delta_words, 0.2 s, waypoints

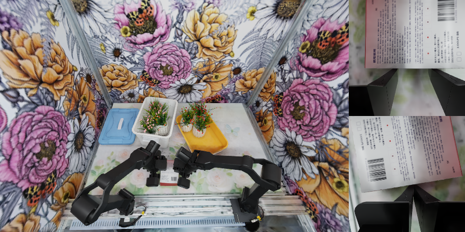R 54 842 304, -38 92 9, 21 -1 98, 0. L -65 838 307, 37 93 6, -3 7 -100, 45. Camera 882, 2 76 65, 100 -2 0

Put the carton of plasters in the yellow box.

R right 10 up 29 away 3 ccw 1 tipleft 1 L right 16 up 28 ccw 1 tipright 1 close 1
